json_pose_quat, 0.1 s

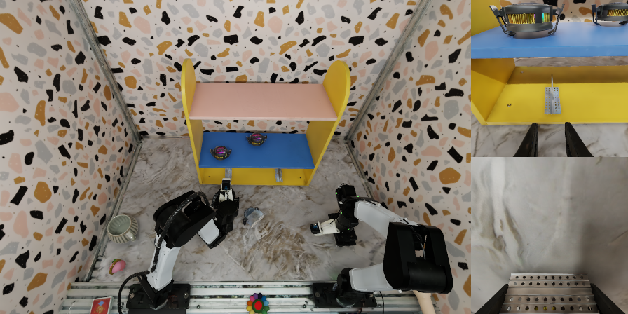R 201 -347 23, -1 -12 -99, 100 0 -1, 75. L 381 89 88, 99 0 -14, -1 -100 0, 26. Camera -116 65 880, 64 -1 -77, -1 -100 1
{"right": {"position": [0.201, -0.347, 0.023], "rotation": [0.040, 0.706, 0.705, -0.045], "gripper": 0.075}, "left": {"position": [0.381, 0.089, 0.088], "rotation": [0.000, -0.755, 0.004, -0.655], "gripper": 0.026}}

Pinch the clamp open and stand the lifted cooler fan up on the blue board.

{"right": {"position": [0.201, -0.341, 0.059], "rotation": [0.035, 0.721, 0.691, -0.047], "gripper": 0.065}}
